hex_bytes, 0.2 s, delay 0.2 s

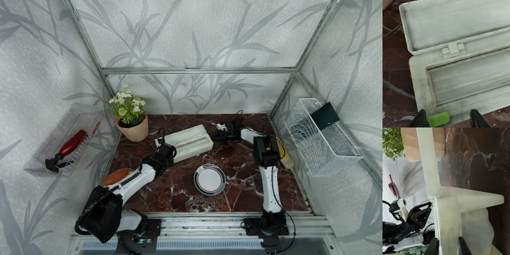R 133 829 588, -98 18 -3, 18 98 1, 19. L -153 796 432, -7 76 64, 99 -1 12, 43. Camera 898, 0 77 63, 100 0 0

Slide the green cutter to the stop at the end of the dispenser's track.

8007F47FE8037E37EACD68017FD8028008008008C1
